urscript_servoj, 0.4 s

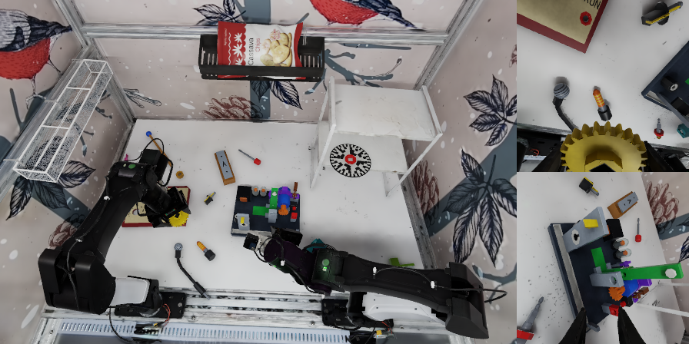R joints 74 63 41 -25 36 -22, 178 -51 162, 70 36 -61, 71 -31 64, 27. L joints -6 79 67 -76 17 -38, 222 232 154, -1 -28 -96, 53 -82 23, 63. Camera -108 -19 932, 54 2 -84, 4 -100 0
servoj([1.2903, 1.1001, 0.7133, -0.4331, 0.6329, -0.3767]) # right
rq_move(181) # right
servoj([-0.1004, 1.3795, 1.1738, -1.3320, 0.2992, -0.6551]) # left
rq_move(85) # left

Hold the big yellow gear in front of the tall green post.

servoj([1.4511, 1.3283, 0.8367, -0.3714, 0.9391, -0.4333]) # right
rq_move(178) # right
servoj([-0.3060, 1.4688, 1.2912, -1.3059, 0.3844, -0.9505]) # left
rq_move(197) # left
